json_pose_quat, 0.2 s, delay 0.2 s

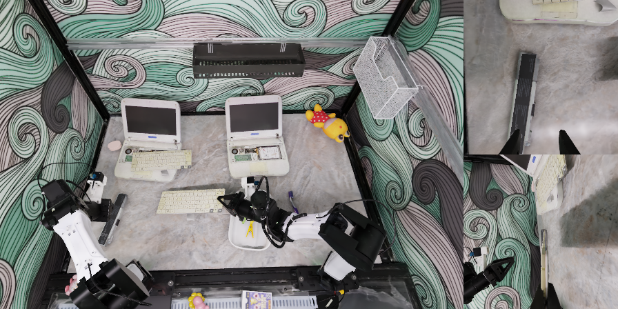R 249 47 128, 47 83 -30, -10 -28 -95, 2. L 220 423 158, 47 -4 -88, -8 -100 0, 33. Camera -111 33 987, 53 -3 -84, -3 -100 1
{"right": {"position": [0.249, 0.047, 0.128], "rotation": [0.568, -0.784, 0.187, -0.166], "gripper": 0.002}, "left": {"position": [0.220, 0.423, 0.158], "rotation": [0.012, 0.970, -0.038, 0.240], "gripper": 0.033}}

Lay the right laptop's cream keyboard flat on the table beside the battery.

{"right": {"position": [0.222, 0.104, 0.116], "rotation": [0.570, -0.783, 0.183, -0.168], "gripper": 0.000}, "left": {"gripper": 0.034}}
